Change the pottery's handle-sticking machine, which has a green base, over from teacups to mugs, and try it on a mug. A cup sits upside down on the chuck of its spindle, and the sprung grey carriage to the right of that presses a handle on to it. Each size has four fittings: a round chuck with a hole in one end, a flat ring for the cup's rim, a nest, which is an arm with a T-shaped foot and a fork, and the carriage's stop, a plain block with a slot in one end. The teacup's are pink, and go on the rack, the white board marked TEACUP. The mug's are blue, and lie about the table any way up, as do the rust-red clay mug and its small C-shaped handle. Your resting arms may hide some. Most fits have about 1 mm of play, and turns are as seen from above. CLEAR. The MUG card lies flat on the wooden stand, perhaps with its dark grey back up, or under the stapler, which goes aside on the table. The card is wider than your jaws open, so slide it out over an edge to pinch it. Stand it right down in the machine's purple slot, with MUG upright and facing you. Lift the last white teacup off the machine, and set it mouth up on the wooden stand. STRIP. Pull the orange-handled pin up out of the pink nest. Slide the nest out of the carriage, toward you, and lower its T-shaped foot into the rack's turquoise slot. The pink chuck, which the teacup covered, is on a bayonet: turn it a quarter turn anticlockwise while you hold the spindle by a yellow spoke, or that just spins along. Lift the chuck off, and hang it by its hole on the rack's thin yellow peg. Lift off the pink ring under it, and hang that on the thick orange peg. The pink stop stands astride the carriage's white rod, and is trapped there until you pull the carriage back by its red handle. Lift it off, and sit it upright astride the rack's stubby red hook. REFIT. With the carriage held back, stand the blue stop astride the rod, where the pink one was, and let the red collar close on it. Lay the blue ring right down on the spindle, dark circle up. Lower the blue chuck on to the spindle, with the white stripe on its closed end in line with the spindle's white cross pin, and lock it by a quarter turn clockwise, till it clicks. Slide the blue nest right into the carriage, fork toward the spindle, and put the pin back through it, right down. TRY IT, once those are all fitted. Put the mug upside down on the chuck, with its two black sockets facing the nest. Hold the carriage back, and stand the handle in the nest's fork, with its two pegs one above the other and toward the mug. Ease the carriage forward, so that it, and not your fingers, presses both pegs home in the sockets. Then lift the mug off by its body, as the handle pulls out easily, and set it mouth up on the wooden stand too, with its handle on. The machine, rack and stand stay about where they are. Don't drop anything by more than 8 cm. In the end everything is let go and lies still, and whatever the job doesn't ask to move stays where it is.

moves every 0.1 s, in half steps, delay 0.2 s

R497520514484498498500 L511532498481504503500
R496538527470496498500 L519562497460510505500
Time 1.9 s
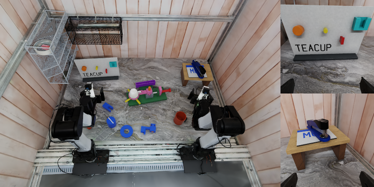C557 R607705387533512594594499467094 L438704394498517599600498503094

R495524551462492496495 L532560498451516509500
R493498569463490495495 L546538501449522510500
R494464583465486494492 L559508492452528510500
R495450587461484495494 L564494482448532512500
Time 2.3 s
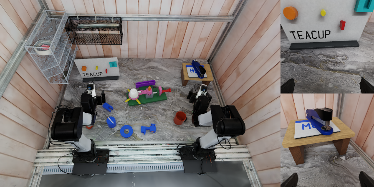C557 R606708394531525592595494469090 L441712395501536593600500499094

R497448579453482495492 L564484455447534514500
R496446570449478495494 L565476436444536513500
R495456551441474498491 L562472404442538514500
R495470539435470500493 L558466385441538512500
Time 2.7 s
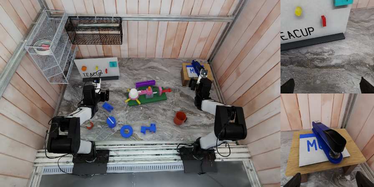C557 R607696409526534590596489476081 L449707394511551585599503485094

R494500528427466502490 L551456359444538513500
R494524516421464507493 L544448342446538512500
R497540507422462513492 L533442332453536512500
R501542504427464517495 L527438329459534510500
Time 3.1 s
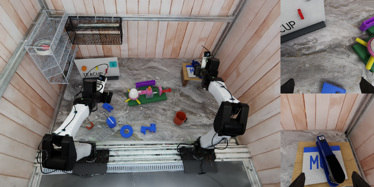C557 R608682420516553583598484491069 L459697381522568570594504467094

R503546498437468520500 L517446343465530509500
R504548495445472522500 L510452359471526507500
R501542487459478517500 L505464391479520504500
R500530486469482515500 L506470417487516502500
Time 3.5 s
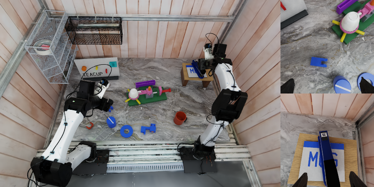C557 R612685427500577564599491510064 L463683357528579555587502451094

R495516482482488512500 L505482446491512501500
R491504487491490508500 L505488468494508499500
R491502489494494506500 L506492480497506499500
R491500494496496505500 L506490487
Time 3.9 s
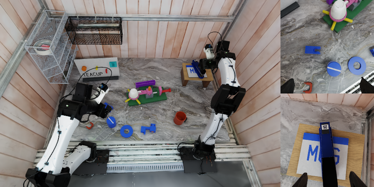C557 R614688427493583555599498515064 L463680349530582549585501447094

R493498497 L505488489
R494496499 L504486492
R497496502 L504486495
L505490497
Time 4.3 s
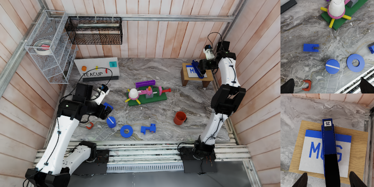C557 R613688425491584553599500517064 L464681347530583548584500446094

R500504500 L503496498
R500506500
hold
hold
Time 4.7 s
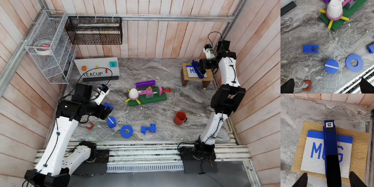C557 R612688426490584553598501517064 L464679347531582548584500445094

hold
R505512516501494497500
R508522533501488497500
R505538544502488499500
R500544540500490500500
R495532525500494500500
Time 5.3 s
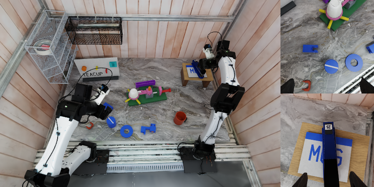C557 R613690429489584553598500520064 L464679347531582548584500445094

R493516526
R493506529509498499500
R494504530509498499500
R495504525509498499500
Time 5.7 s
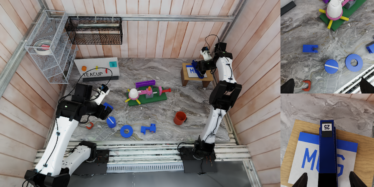C557 R614698432487586550597502522064 L464679347531582548584500445094

R494508523
R492506520
R490510521
R488514518
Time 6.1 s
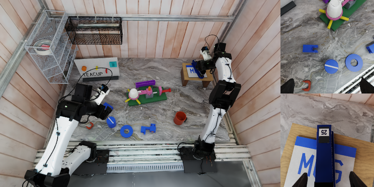C557 R614699434488585551597501522064 L464679347531582548584500445094

R488516518
R485514517
R485508514
R487504513
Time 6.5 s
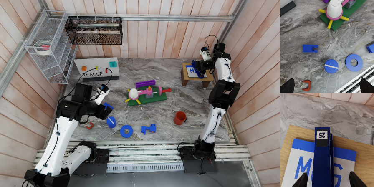C557 R615701435488585552597500523064 L464679347531582548584500445094

R488500510
R489500509
R489500509
R489500509
R490500507
R492500505
